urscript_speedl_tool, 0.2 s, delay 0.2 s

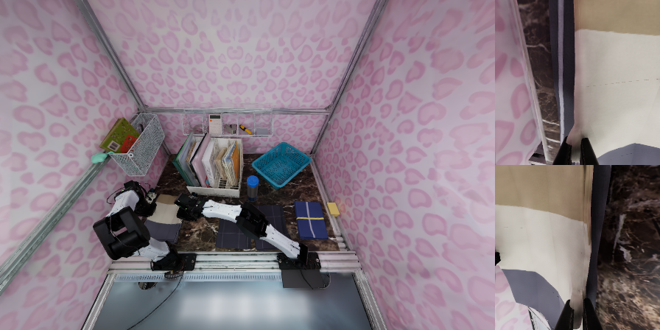R -363 819 327, -65 76 11, 76 65 -4, 9. L -550 811 330, -21 98 1, 98 21 -3, 9. Camera 884, -1 76 64, 100 1 0

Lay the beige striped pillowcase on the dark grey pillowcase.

speedl(in_tool([-0.002, 0.013, 0.024, 0.04, 0.00, 0.00]), a=5) # right
rq_move(255) # right
speedl(in_tool([-0.002, -0.008, 0.029, 0.00, 0.00, 0.00]), a=5) # left
rq_move(255) # left
